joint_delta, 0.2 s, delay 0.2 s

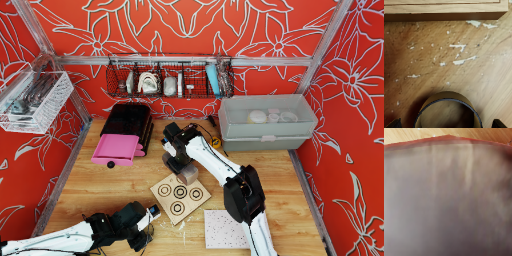R joints 40 124 114 -68 0 -6, 364 -5 127, 16 14 -98, 71 -71 1, 65. L joints -52 64 23 -25 0 1, 137 124 30, 24 -33 -91, -80 -60 0, 76. Camera -74 -65 877, 66 2 -75, 2 -100 -1

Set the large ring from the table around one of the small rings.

R501501497503503502459 L502506491509501502501
